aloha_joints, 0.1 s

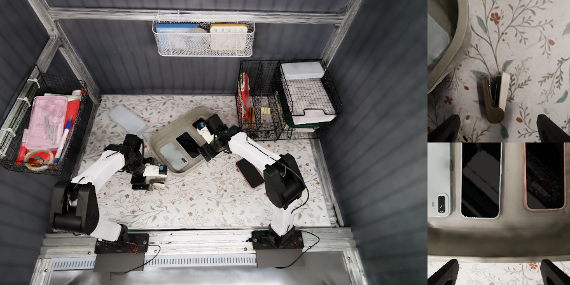R joints 34 108 83 -41 -1 -6, 366 -48 102, 31 26 -91, 65 -76 1, 84. L joints -10 88 55 -55 19 85, 244 207 62, -3 -34 -94, -100 7 1, 83. Camera -117 -31 992, 50 -3 -87, -3 -100 2
[-0.171, 1.542, 0.953, -0.952, 0.325, 1.475, 0.94, 0.593, 1.879, 1.452, -0.719, -0.024, -0.106, 0.95]

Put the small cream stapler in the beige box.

[-0.171, 1.542, 0.953, -0.952, 0.325, 1.475, 0.93, 0.536, 2.076, 1.807, -0.904, -0.019, -0.179, 0.94]
